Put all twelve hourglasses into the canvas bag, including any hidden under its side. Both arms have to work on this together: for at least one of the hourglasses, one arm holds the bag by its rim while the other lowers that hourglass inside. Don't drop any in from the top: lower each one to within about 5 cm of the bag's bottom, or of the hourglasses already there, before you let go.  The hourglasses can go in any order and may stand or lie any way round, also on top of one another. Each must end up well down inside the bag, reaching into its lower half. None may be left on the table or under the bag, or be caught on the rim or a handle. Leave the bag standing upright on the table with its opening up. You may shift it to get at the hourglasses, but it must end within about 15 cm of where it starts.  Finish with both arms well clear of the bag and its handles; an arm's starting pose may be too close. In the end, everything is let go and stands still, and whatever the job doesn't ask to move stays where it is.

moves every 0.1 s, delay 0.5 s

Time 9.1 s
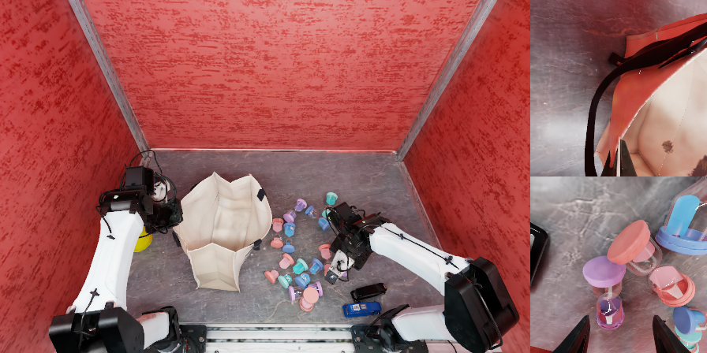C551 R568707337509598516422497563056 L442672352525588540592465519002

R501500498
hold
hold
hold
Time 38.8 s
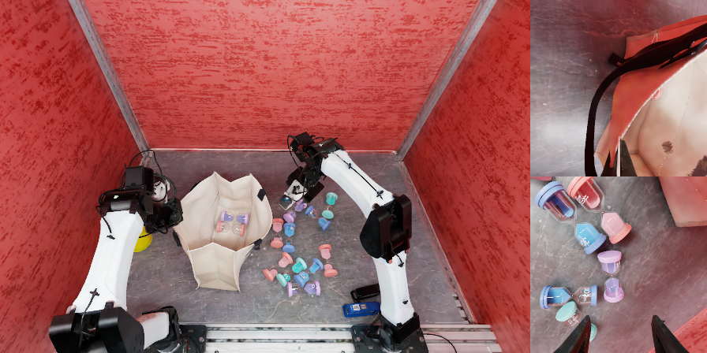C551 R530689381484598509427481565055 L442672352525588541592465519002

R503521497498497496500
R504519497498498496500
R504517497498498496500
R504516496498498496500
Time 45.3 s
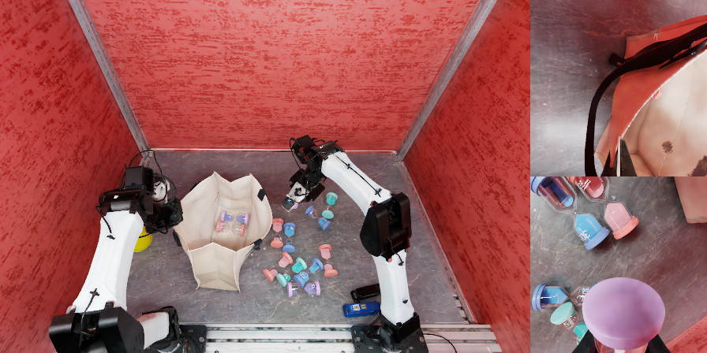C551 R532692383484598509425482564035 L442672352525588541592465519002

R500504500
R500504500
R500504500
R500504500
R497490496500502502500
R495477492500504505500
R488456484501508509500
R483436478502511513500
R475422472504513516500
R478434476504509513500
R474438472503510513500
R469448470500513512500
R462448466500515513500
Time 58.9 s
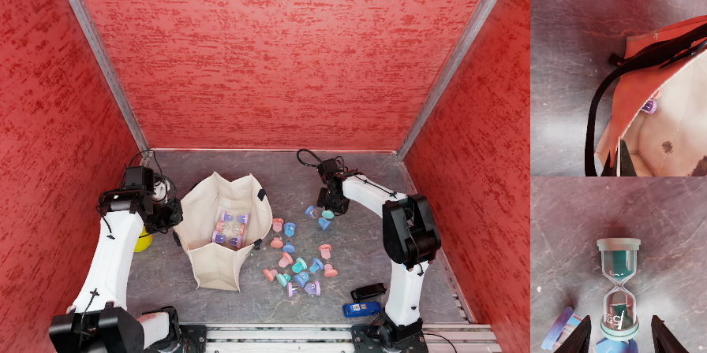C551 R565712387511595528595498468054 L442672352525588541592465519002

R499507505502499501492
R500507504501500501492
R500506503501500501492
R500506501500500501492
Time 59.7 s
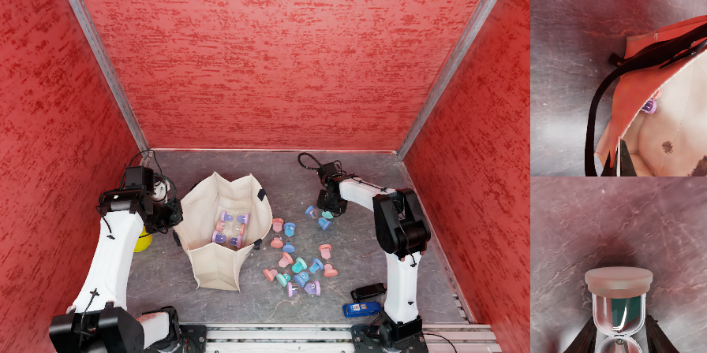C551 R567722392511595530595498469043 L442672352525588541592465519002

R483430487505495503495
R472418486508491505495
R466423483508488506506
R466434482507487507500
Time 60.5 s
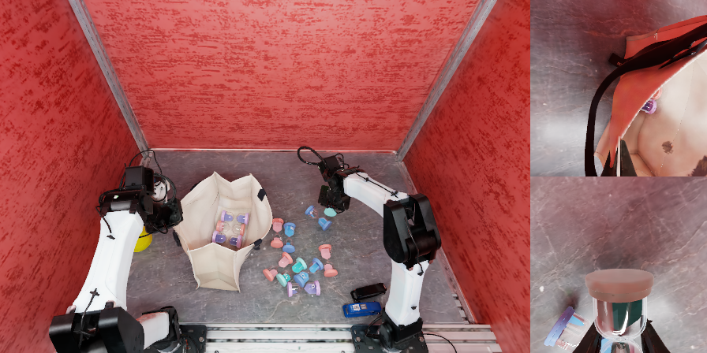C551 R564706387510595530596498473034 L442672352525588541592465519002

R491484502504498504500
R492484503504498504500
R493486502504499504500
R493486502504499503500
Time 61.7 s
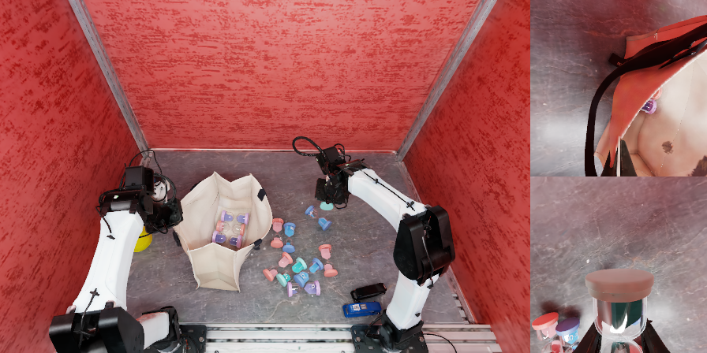C551 R557692384502594535598505483034 L442672352525588541592465519002

R501502500
R501502500
R501502500
R501502500
R491492496501497500500
R481482492501493501500
R465466485503487502500
R454451480504482503500
R448442476505480504500
R448442473504479504500
R451449471502479503500
R453456469501478502500
R453463468501478501500
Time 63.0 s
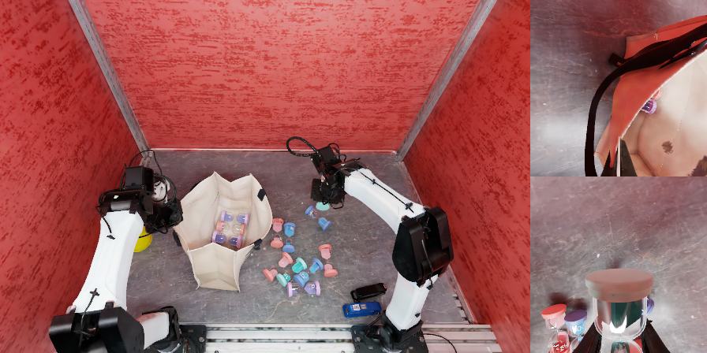C551 R550688382499593536599505490034 L442672352525588541592465519002

R452469469500477500500
R454482473499478499500
R458493477498480498500
R464503480497482497500
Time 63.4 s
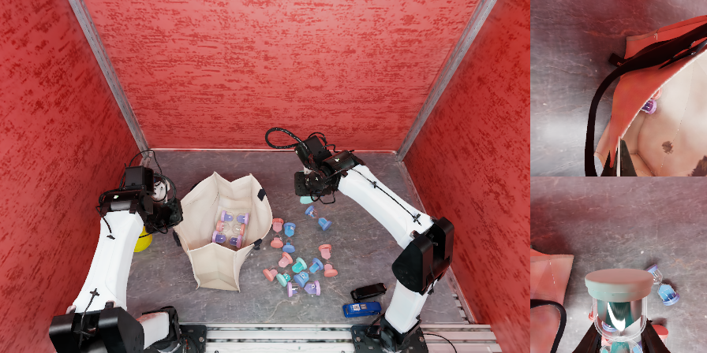C551 R531669376484590542598511513034 L442672352525588541592465519002

R463508482498482496500
R460509483499481497500
R461511484500482497500
R461519485500481497500
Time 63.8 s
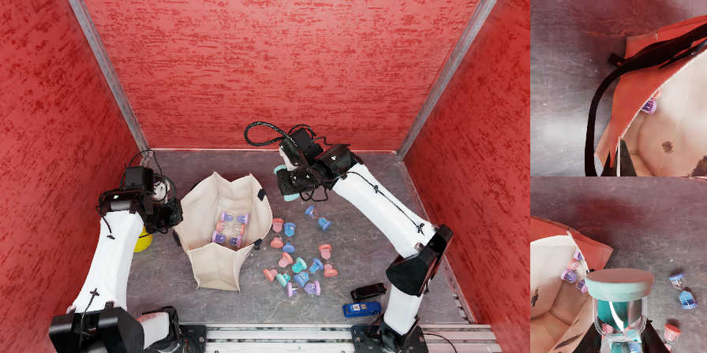C551 R515654367471586542592513537034 L442672352525588541592465519002

R461525487500480496500
R462527490500481497500
R461532492500481497500
R462534493500481498500
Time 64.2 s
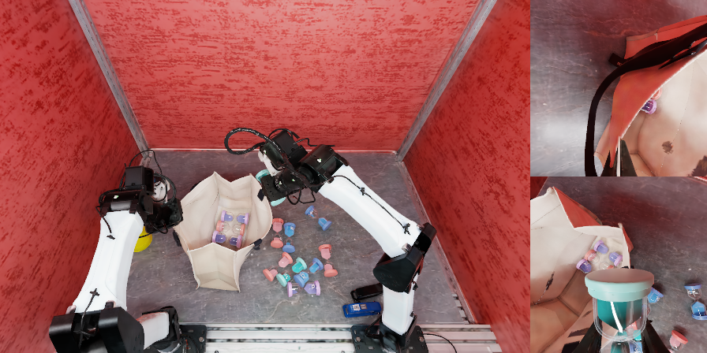C551 R503653362465586537584511553034 L442672352525588541592465519002

R464534493501482499500
R466540493500482498500
R469546492500482498500
R470548493499483497500
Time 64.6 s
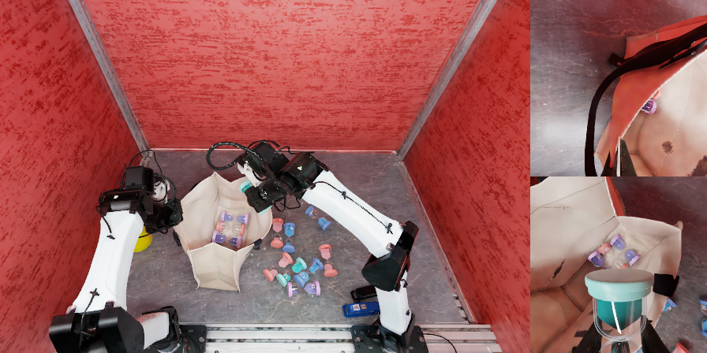C551 R494659357463588530573508567034 L442672352525588541592465519002

R473551492499483497500
R473551492499483498500
R476550491499484498500
R478551491499484498500
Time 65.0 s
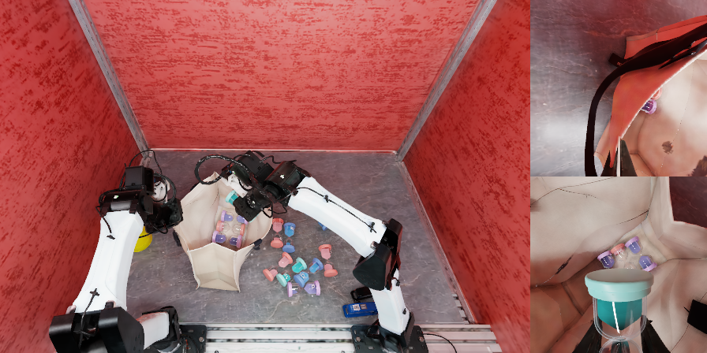C551 R485667355460588525561505579034 L442672352525588541592465519002

R479552490499483499500
R481551489498484499500
R483553489498484499500
R483552489498485499500
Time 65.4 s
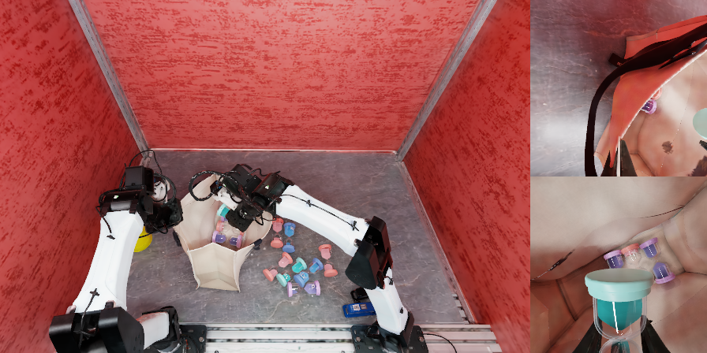C551 R479680353460590519549503587034 L442672352525588541592465519002

R486550488498486499500
R488540489498488499500
R490535489498490499500
R491531490498491500500
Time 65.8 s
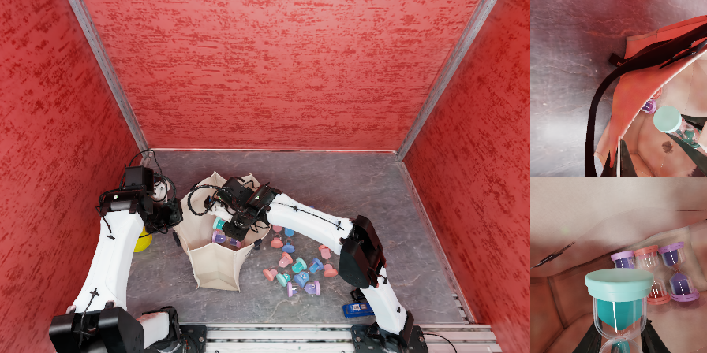C551 R475693351460591513536502593034 L442672352525588541592465519002

R494531490497492499500
R496532489496493499500
R497531489496494498500
R497529489496494498500
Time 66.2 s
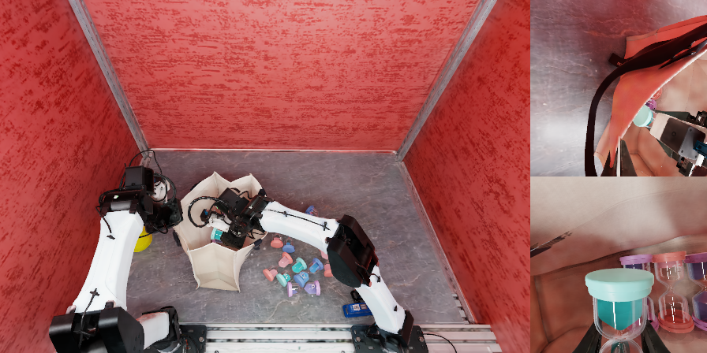C551 R472704349460591509525501597034 L442672352525588541592465519002

R497527489496495498500
R497527489496495498500
R498527489496495498500
R499525489496496498500
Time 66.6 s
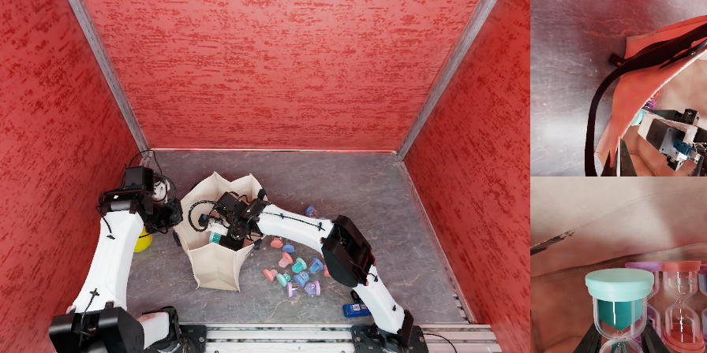C551 R471708349459591508520500598034 L442672352525588541592465519002

R500523490495497498500
R500520490495497498500
R500519491495497498500
R500518491496498498500
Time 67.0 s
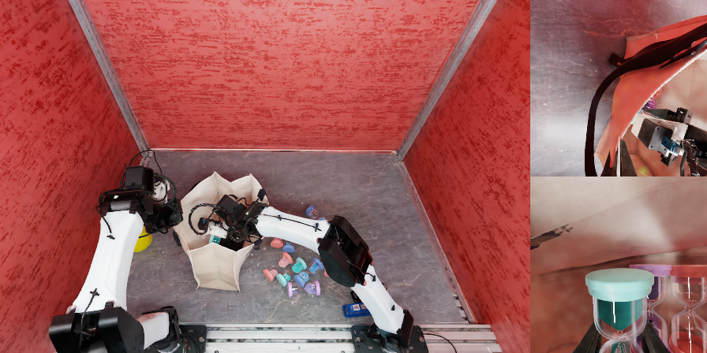C551 R470711348459591507517500599034 L442672352525588541592465519002

R500518491496498498500
R500515492496498499500
R501511494497499499500
R501505497
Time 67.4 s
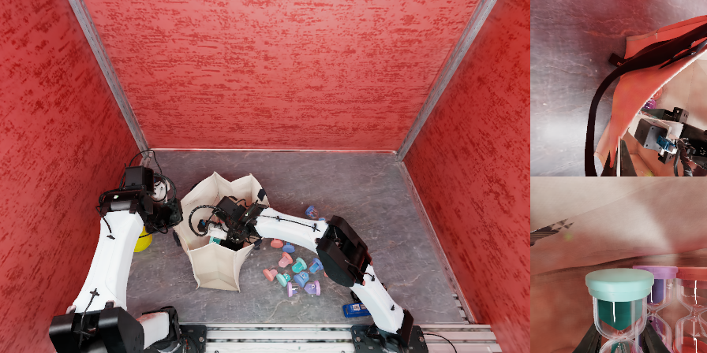C551 R470712348459591506515500599034 L442672352525588541592465519002

hold
hold
hold
R500499500500500500514
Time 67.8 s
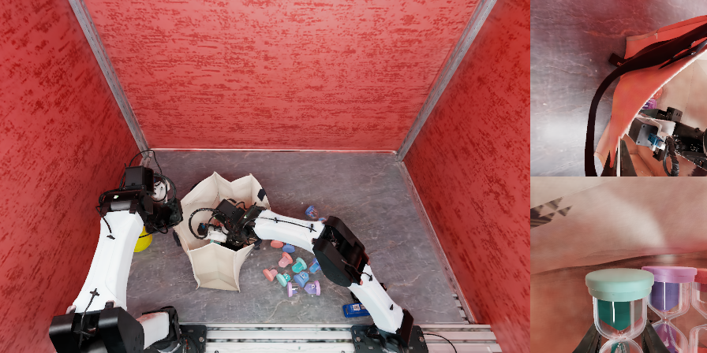C551 R470716346460592503514503599034 L442672352525588541592465519002

R501498500500500500514
R502492502500501500509
R503486504501502500500
R506471507501504500500
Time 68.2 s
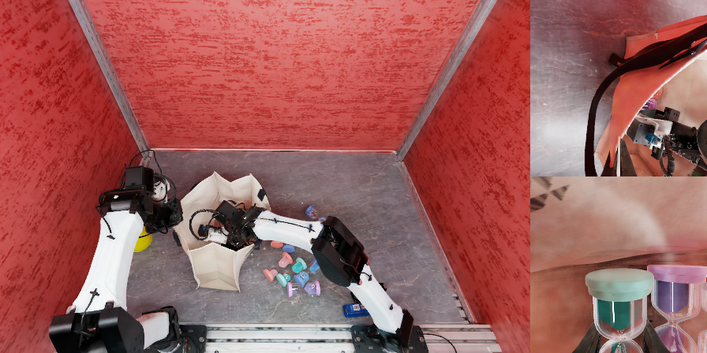C551 R470717345460592502513504599034 L442672352525588541592465519002

R509455510502506500500
R513433514503508501500
R517416516505510502500
R516428515505509502500
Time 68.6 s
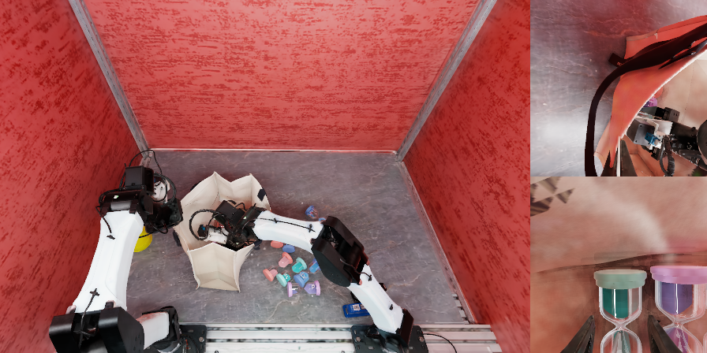C551 R470717345460592501513504599047 L442672352525588541592465519002

R522428515505510501500
R528432512504511499500
R537430511503513498500
R544422511504514499500
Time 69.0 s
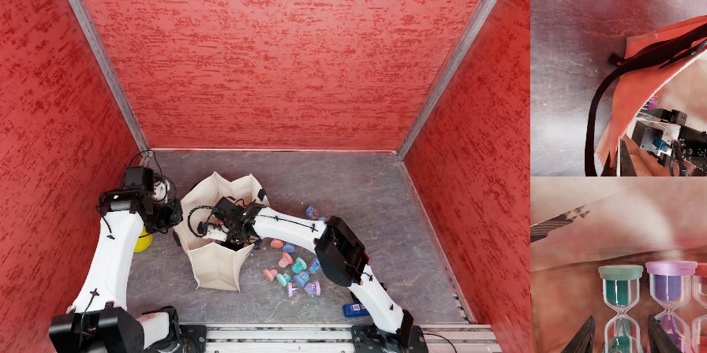C551 R470710345461592501515505599047 L442672352525588541592465519002

R537437508504512500500
R542440506503512500500
R548445504503513498500
R553451505502513498500
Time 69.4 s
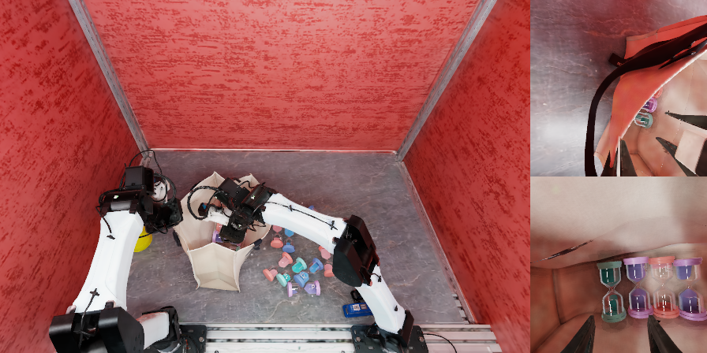C551 R473692349459591508522502598047 L442672352525588541592465519002

R556452507503513499500
R552458506503512500500
R553472506501511499507
R553484506500511497507
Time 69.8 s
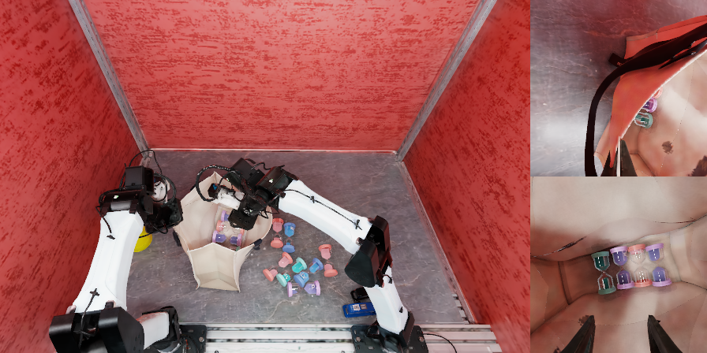C551 R482674352459590514531500595047 L442672352525588541592465519002

R550491506499510497505
R549494507500510497500
R548497507500509498500
R545497506501508499500
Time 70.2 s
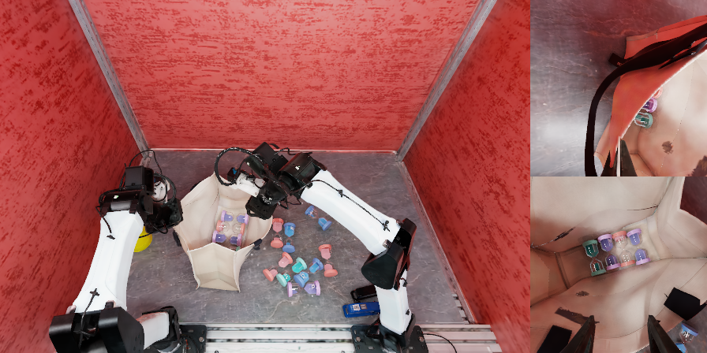C551 R495662354460590520541498591049 L442672352525588541592465519002

R543500509501508500500
R541503510502507501500
R536504510502506501500
R535507510502506501500
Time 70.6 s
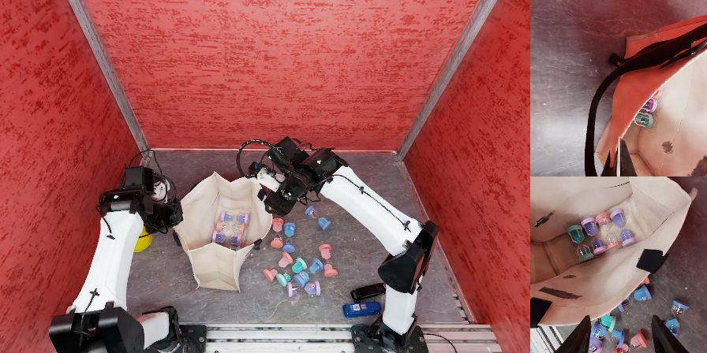C551 R510662357466592520550499587055 L442672352525588541592465519002

R534509511502505501500
R532509510502505501500
R532511511502505501500
R531513511503504501500
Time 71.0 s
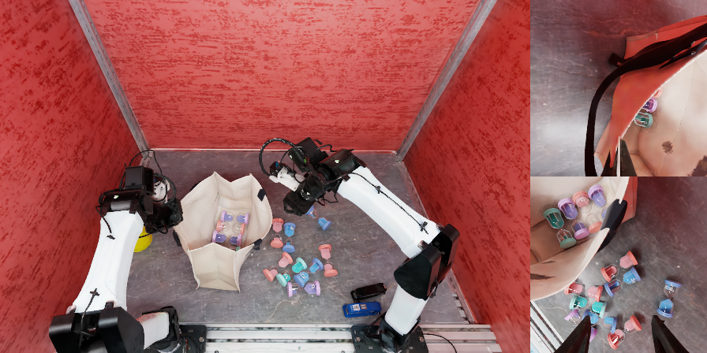C551 R523666360470593521558500582055 L442672352525588541592465519002

R529512510503504501500
R529514511503504501500
R528515512503504501500
R526515511503504501500
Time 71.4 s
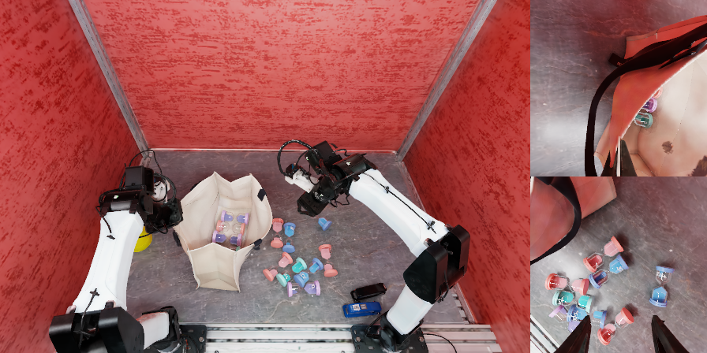C551 R534673363473594520563502577055 L442672352525588541592465519002

R525518511503504500500
R524520512503504500500
R522520512503503500500
R521524513503503500500
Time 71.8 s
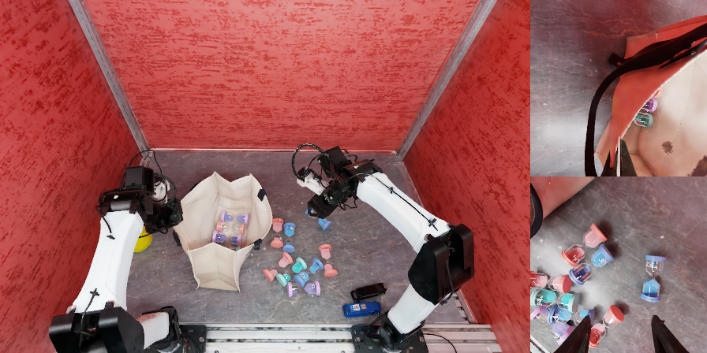C551 R544682366475595520568503574055 L442672352525588541592465519002

R517527514502503500500
R515530512
R511523510
R506518508
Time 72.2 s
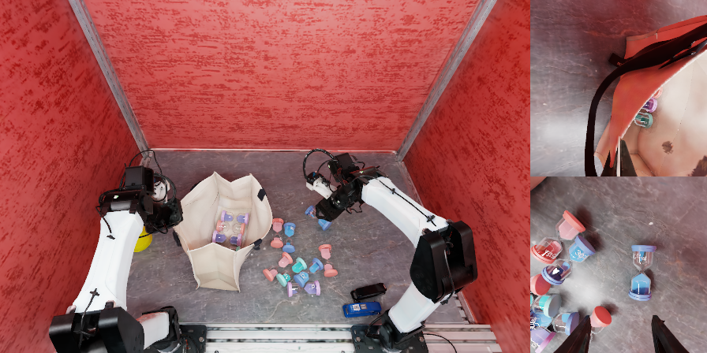C551 R552690368476595520571503570055 L442672352525588541592465519002

R501514508502501500500
R500515507
R501515504
R502513503
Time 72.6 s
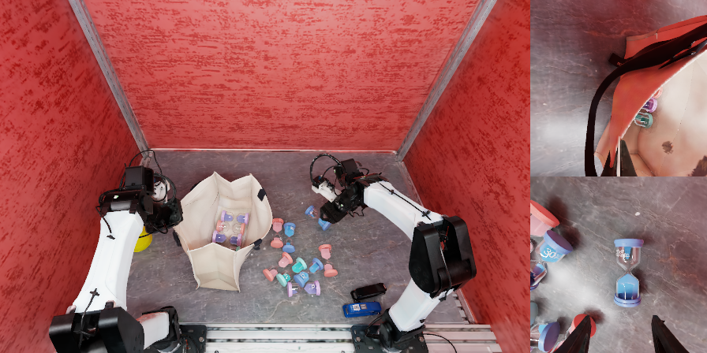C551 R557699371477595522574502568055 L442672352525588541592465519002

R503511503
R503510503
R503511502
R503511501
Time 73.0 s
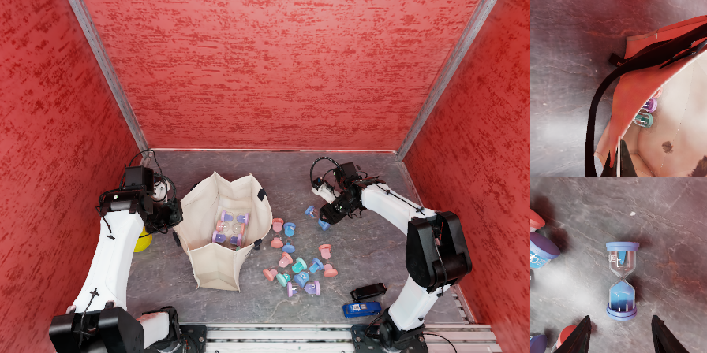C551 R557704374477594523573501568055 L442672352525588541592465519002

R503508499
R503506499
R503504498
R504503498
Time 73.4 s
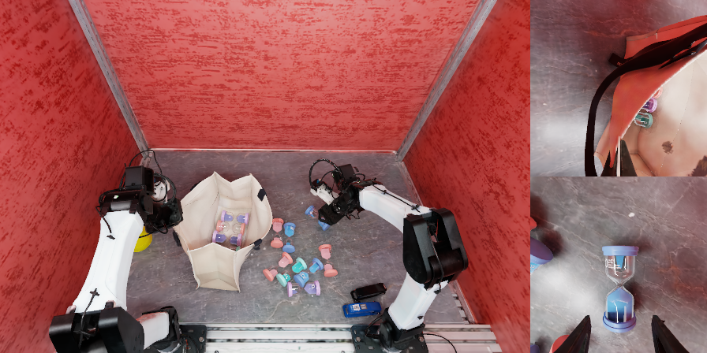C551 R557707375477594524573501568055 L442672352525588541592465519002

R504503497
R504504497498502499500
R504503497498502499500
R503503498
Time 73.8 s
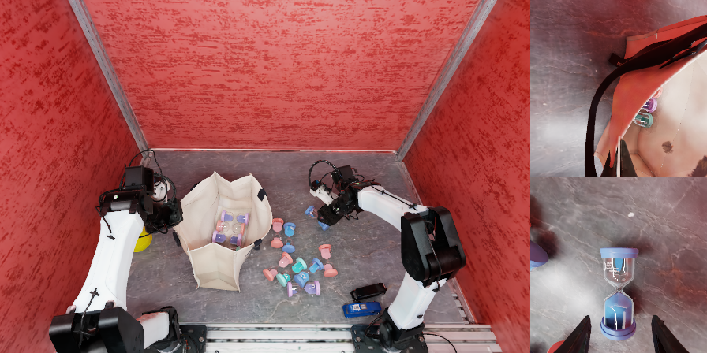C551 R557709376477594524573501568055 L442672352525588541592465519002

R503502498
R503502498
R502501498
hold
hold
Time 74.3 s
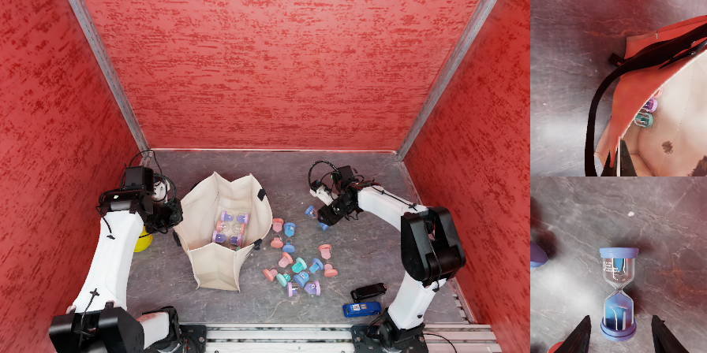C551 R557709376477594524574501567055 L442672352525588541592465519002

hold
hold
hold
R496513504
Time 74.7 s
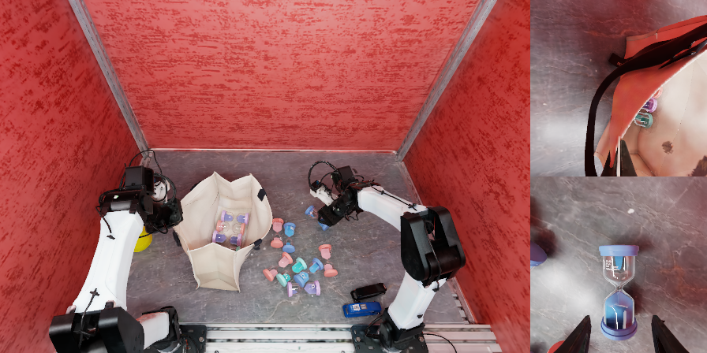C551 R557709375477595523574501567055 L442672352525588541592465519002

R491527508
R492527508
R491524509
R490516512503500501500
R491510514504500501495
R492507511503500501495
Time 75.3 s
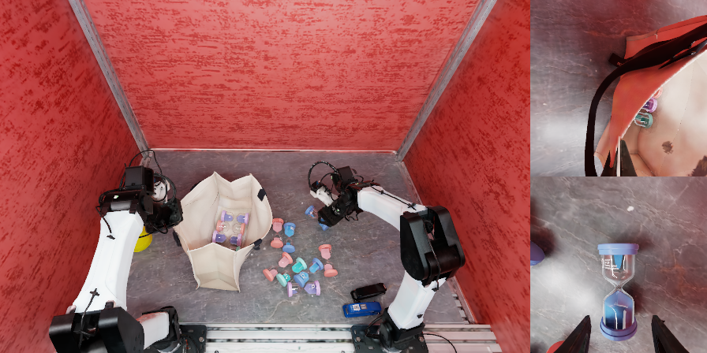C551 R558711375478595522575502567055 L442672352525588541592465519002

R493502510504500501492
R492500508504499501492
R493500508503499501492
R494501505502499501492
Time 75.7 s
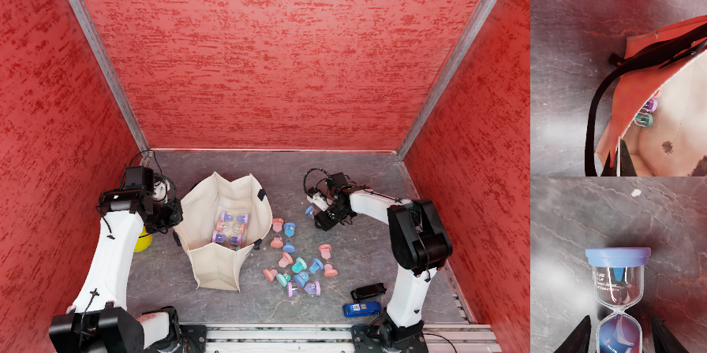C551 R556721376479596520575503566054 L442672352525588541592465519002

R497490502501499501492
R499478499501499501492
R500463497501499501492
R499447496502499502495
